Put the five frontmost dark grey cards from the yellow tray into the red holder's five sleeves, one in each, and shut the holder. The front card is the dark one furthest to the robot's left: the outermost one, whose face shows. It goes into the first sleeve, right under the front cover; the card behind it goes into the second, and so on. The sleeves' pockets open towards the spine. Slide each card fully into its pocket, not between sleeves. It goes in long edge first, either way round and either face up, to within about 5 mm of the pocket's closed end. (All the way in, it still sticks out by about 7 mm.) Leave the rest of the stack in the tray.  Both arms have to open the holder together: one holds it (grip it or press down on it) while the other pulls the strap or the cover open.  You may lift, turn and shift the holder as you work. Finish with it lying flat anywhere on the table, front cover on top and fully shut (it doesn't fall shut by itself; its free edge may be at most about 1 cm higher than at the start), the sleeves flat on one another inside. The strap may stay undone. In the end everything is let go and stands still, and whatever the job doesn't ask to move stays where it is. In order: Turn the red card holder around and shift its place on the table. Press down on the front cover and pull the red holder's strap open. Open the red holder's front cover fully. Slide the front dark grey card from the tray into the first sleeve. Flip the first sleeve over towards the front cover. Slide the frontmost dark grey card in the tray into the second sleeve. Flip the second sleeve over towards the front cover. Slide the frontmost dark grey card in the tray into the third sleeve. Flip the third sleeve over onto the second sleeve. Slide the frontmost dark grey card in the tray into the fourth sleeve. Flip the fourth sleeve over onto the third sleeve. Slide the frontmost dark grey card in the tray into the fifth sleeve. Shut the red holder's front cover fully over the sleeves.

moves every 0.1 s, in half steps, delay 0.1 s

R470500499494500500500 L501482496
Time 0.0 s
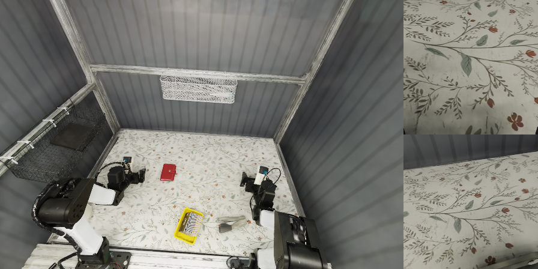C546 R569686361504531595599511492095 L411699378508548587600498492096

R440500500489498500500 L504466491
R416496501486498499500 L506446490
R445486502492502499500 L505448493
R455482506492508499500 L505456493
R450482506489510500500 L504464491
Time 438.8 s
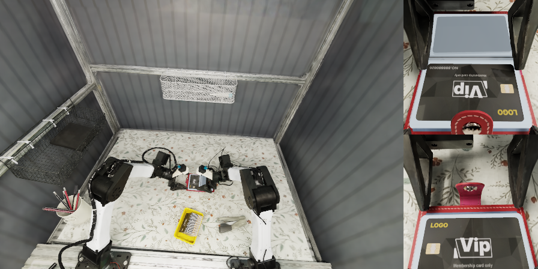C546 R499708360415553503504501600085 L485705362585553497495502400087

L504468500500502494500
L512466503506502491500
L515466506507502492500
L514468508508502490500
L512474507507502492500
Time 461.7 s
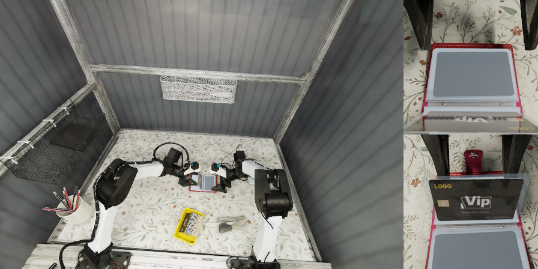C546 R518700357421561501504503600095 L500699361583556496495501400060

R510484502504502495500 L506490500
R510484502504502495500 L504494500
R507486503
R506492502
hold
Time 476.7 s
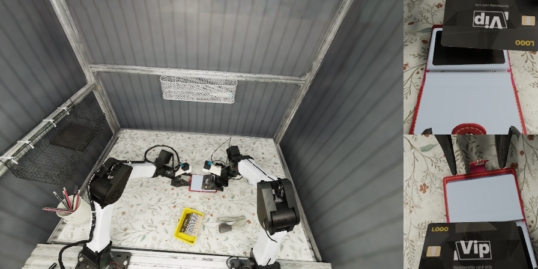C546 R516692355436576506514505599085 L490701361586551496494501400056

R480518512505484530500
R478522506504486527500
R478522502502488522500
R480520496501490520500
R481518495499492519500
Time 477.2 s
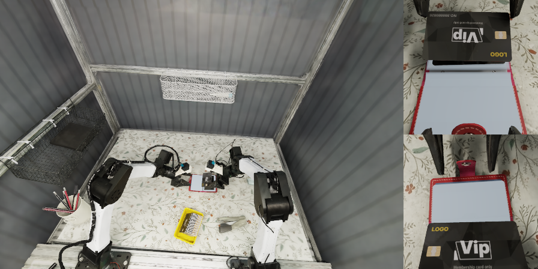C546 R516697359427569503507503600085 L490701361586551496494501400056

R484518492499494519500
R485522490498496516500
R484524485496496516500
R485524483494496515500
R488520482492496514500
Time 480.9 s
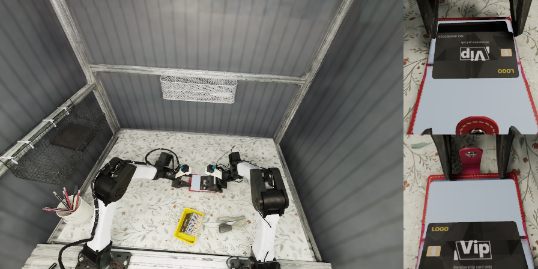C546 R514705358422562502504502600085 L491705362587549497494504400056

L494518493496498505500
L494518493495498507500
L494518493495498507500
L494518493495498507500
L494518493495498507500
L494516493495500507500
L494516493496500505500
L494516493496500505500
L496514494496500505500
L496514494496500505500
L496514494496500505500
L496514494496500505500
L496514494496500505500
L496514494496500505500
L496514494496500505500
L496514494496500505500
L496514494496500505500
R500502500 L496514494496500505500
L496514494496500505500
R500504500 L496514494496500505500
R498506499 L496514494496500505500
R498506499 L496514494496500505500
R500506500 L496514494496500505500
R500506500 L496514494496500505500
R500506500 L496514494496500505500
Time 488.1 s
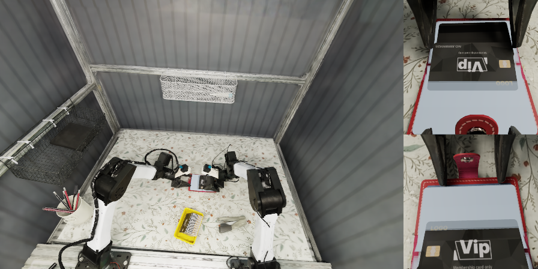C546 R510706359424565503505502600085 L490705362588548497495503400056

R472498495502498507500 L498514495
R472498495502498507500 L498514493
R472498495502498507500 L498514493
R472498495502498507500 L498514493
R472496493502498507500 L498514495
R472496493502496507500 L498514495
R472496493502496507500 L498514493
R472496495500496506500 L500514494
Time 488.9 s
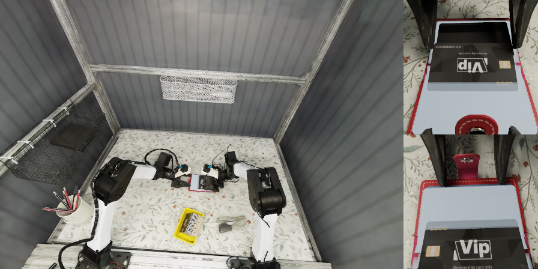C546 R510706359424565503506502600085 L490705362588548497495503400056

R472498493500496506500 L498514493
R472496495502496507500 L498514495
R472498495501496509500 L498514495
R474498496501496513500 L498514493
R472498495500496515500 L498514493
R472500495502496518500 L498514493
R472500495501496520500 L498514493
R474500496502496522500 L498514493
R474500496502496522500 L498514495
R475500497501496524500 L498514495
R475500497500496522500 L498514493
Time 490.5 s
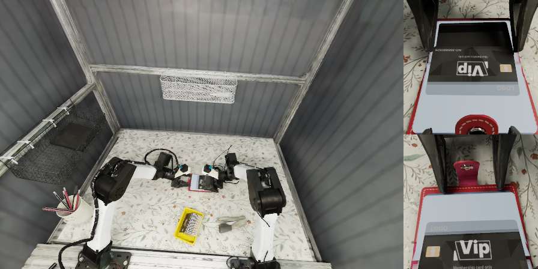C546 R509706359420560504506501600085 L490705362588548497495503400056

R480500496501496513500 L498514493
R480500496501496513500 L498514495
R481500495499496513500 L498514495
R482500497499496513500 L498514495
R483500495499494513500 L500514494
R483500495499496513500 L500514496
R483500495499496513500 L498514493
R480500496499492513500 L498514495
R477500498499492513500 L498514495
R475500497499490513500 L498514495
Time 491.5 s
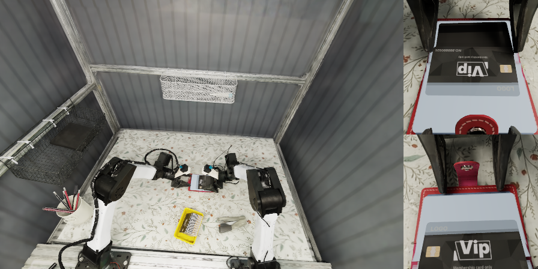C546 R508706359419559504506501600085 L490705362588548497495503400056

R475500499499488513500 L500514496
R471500497500488511500 L500514494
R467502498500490511500 L500514494
R465502497500492511500 L498514495
R460502497500492511500 L498514495
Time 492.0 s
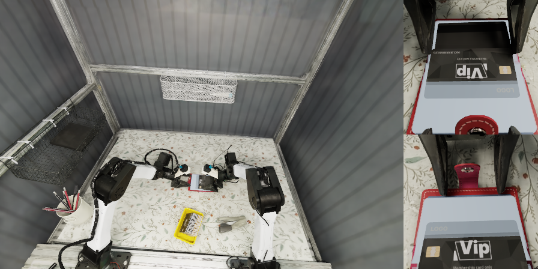C546 R508706360419558502504502600085 L490705362588548497495503400056

R457504496501494509500 L500514496
R454504497501494509500 L500514496
R461502495499494508500 L500514496
R467502496499494508500 L500514496
R472500495499494508500 L500514496
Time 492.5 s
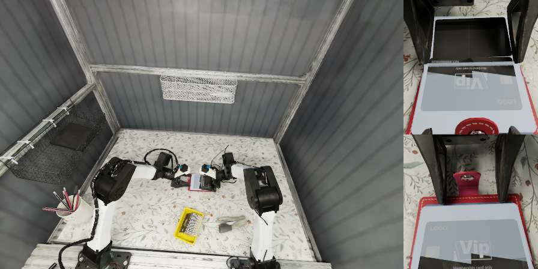C546 R505707360418558502503501600085 L490705362588548497495503400056

R476500495499494508500 L500514496
R483498495499494508500 L500514496
R483498493499494508500 L500514496
R485498494499496508500 L500514496
R485498494499496508500 L500514496
R485496494499496508500 L500514496
R485496494500496506500 L500514496
R485496494500496506500 L500514496
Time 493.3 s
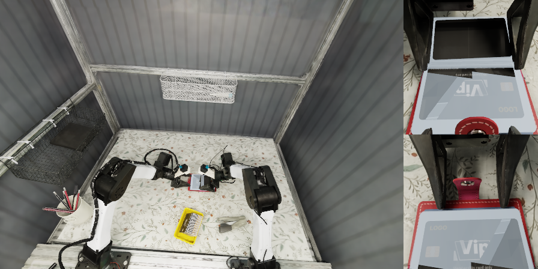C546 R503707360418557501503501600085 L490705362588548497495503400056

R485496494500496506500 L500514496
R487496495500496506500 L500514496
R487496495500496506500 L500514496
R487496495500496506500 L500514496
R487496495500496506500 L500514496
R487496495500496506500 L500514496
R488496493500496506500 L500514496
R488496493500496506500 L500514496
R490496494500496506500 L500514496
R490496494500496506500 L500514496
R490496494500496506500 L500514496
R485496494500496506500 L500514496
R483496495500496506500 L500514496
R480496496500496506500 L500514496
R475494497500496506500 L500514496
R477494498500496506500 L500514496
R480494496500496506500 L500514496
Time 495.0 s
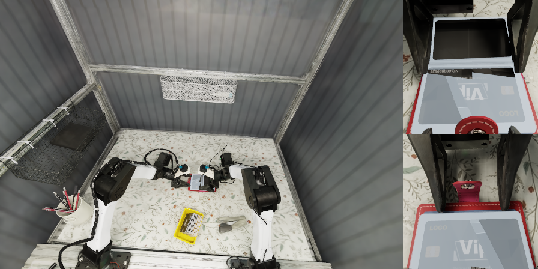C546 R502708360418557501503501600085 L490705362588548497495503400056

R480494496500496506500 L500514496
R480494496500496506500 L500514496
R480494496500496506500 L500514496
R480494496500496506500 L500514496
R482494497500496506500 L500514496
R482494497500496504500 L500514496
R482494497500496504500 L500514496
R482494497500496504500 L500514496
R482494497500496504500 L500514496
R483494495500496504500 L500514496
R484494496500496504500 L500514496
R484494496500496504500 L500514496
R484494496500496504500 L500514496
R484494496500496504500 L500514496
R484494496500496504500 L500514496
R484494496500496504500 L500514496
R484492496500496504500 L500514496
R484492496500496504500 L500514496
R484494496500496504500 L500514496
R486494497500496504500 L500514496
R484492498500496504500 L500514496
R482492497500496504500 L500514496
R480492496500496504500 L500514496
R477492498 L500514496
R477492498 L500514496
R477492498 L500514496
R478492496 L500514496
R480492496 L500514496
R480492496 L500514496
R480492496500496504500 L501514496
R480492496500496504500 L501514496
R480492496500496504500 L500514496
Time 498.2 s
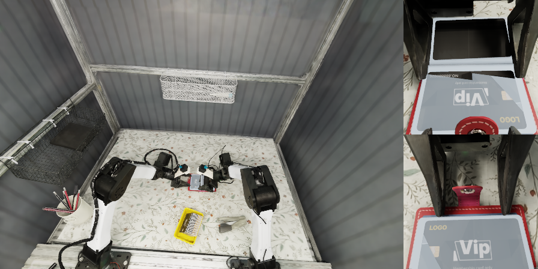C546 R501708360418557501503502600085 L489705362588548497495503400056

R480492496500496504500 L500514496
R480492496500496504500 L502514494
R480492496500496504500 L500514496
R482492497 L500514496
R482492497 L500514496
R486492497500496504500 L500514496
R491492496500496504500 L500514496
R494492498500496504500 L500514496
R501492498500496504500 L500514496
R505494498500496504500 L500514496
R508494497500496504500 L500514494
R508494497 L500514496
R508494497 L500514496
R508494497 L501514496
R508494497 L500514496
R508494497 L500514496
R508494497 L500514496
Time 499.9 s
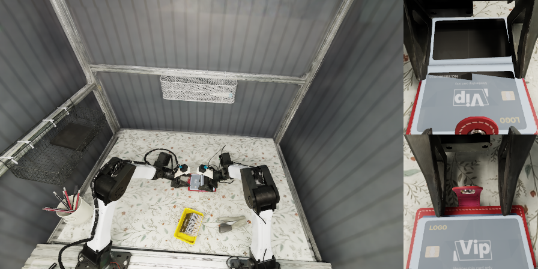C546 R501708361417556501502502600085 L489705362588548497495503400056

R508494497 L500514496
R507494498 L500514496
R505496498 L500514496
R505496498 L500514496
R503498497 L501514496
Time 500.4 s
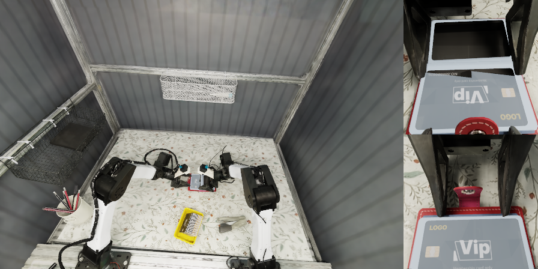C546 R501707361416554500501501600085 L489705362588548497495503400056

L500514496
L500514496
L501514496
L501514496
R501502498499500497514 L500514496
R496504499 L500514496
R497502503498502499506 L501514496
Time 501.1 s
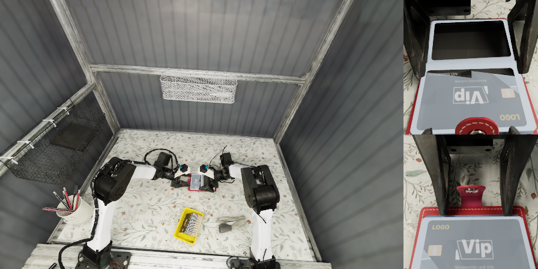C546 R502707360416554499499501600092 L489705362588548497495503400056

R494500509 L501514496
R496500509 L500514496
R496500509 L500514496
R496500509 L500514496
R498494510 L501514496
R501488509 L501514496
R512474507486514499500 L500514496
R522458509473524498500 L500514496
R531450508462532498495 L500514496
R537450504456536498495 L500514496
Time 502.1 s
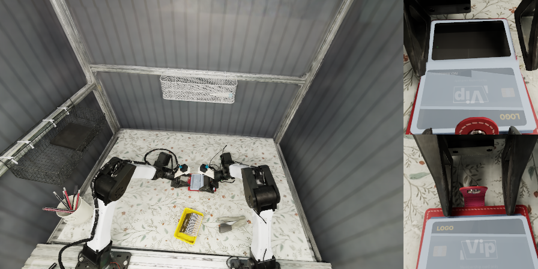C546 R502706359416554498503507600094 L489705362588548497495503400056

R540458503452536496495 L501514496
R538468502449536497495 L501512496
R537472504452536496495 L501514496
R537472504452538496495 L501512496
R539470509455538495495 L501512496
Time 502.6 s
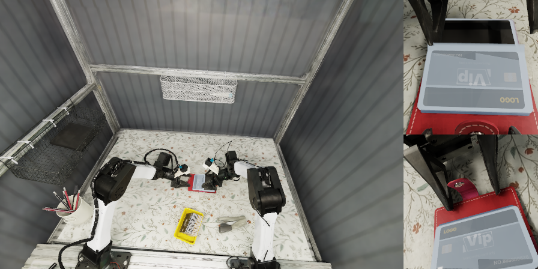C546 R508701358416555498521535592085 L489705362588548497495503400056

R541470512457540496495 L501512496
R542472514457540494495 L501512496
R542472514459538495495 L501512496
R541472516460538493495 L501514496
R542470519462538494495 L501512496
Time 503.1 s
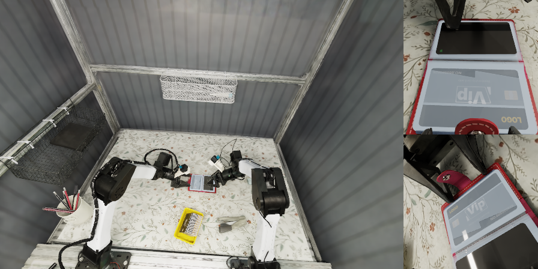C546 R513698356416555498538560571076 L489705362588548497495503400056

R542472519462538494495 L501512496
R543474517461538491495 L501512496
R541480516462536492495 L501512496
R541488516465534491495 L501512496
R542498514465532491495 L501512496
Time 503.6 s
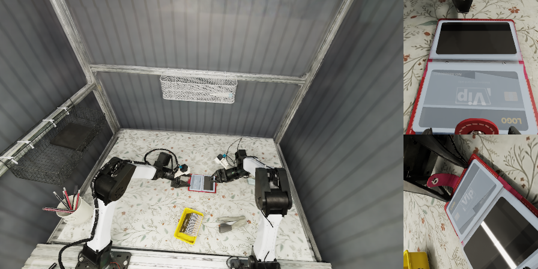C546 R518696356417555499549576543067 L489705362588548497495503400056

R541504516466532489495 L501512496
R533506515477524489495 L500514496
R531512514477522489495 L501512496
R531516514478522491495 L501512496
R533518515478522491495 L501514496
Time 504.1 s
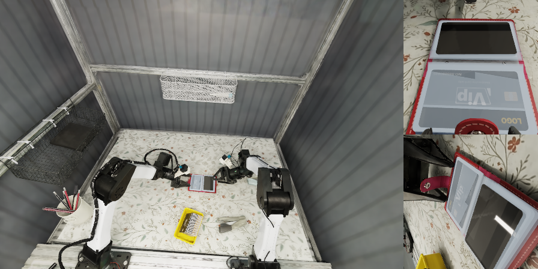C546 R521695356417556500555581522058 L489705362588548497495503400056

R535522516476522490495 L501512496
R533526513476522490495 L500514496
R532526512474522490495 L501512496
R530524512480518490495 L501512496
R525520512487512490495 L501514496
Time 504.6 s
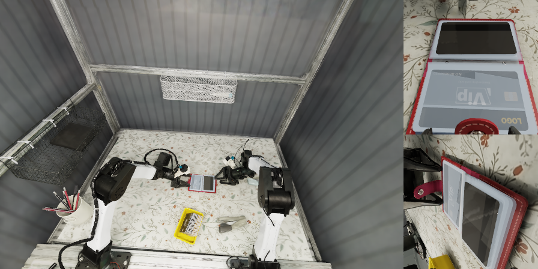C546 R524696356417556500556583504050 L489705362588548497495503400056

R521518513493508491495 L501514496
R518516514495506490495 L501512496
R518516514497506490495 L501512496
R518516514497506490495 L501512496
R517514511499504491495 L501512496
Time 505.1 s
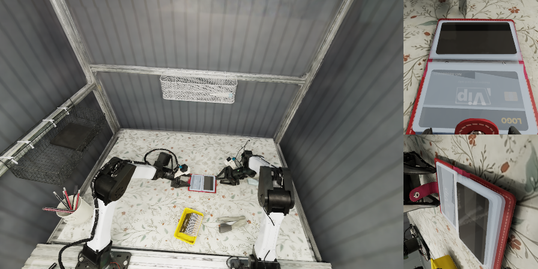C546 R525697357418558500558582499041 L489705362588548497495503400056

R512510509500504494495 L501512496
R506504507501502496495 L501512496
R500500504503500499495 L501512496
R499498504 L501512496
R499498504 L501512496
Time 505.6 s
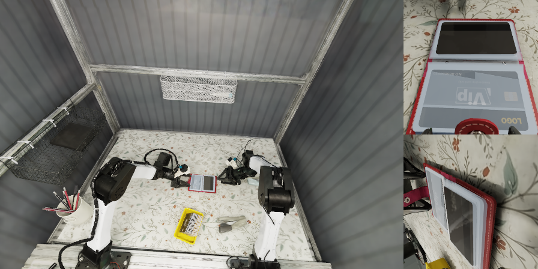C546 R527698358420560501560580497032 L489705362588548497495503400056

L501512496
L501512496
L501512496
L501512496
L499500497500498506500
L498488499499498508500
L498476499498496510500
L496464500498496510500
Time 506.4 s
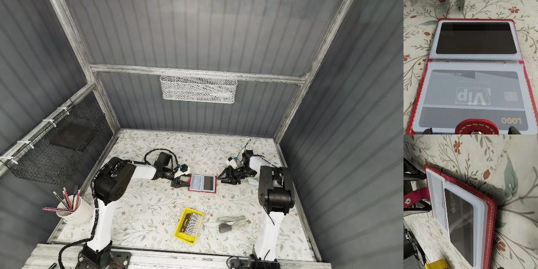C546 R527698358420560502560580497032 L489705362588548497495503400056

L497456501498480510500
L499450504499466508500
L502450505499454504500
L510446517505450498500
L518444526507448494500
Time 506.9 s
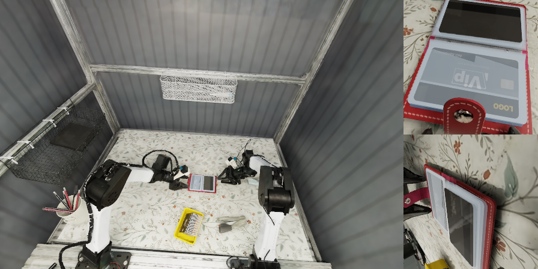C546 R527698358420560502560580498032 L486706360581559508511498401056

L518442531510446491500
L517442533510444491500
L517440533511444489500
L517440534511442489500
L517438534513442488500
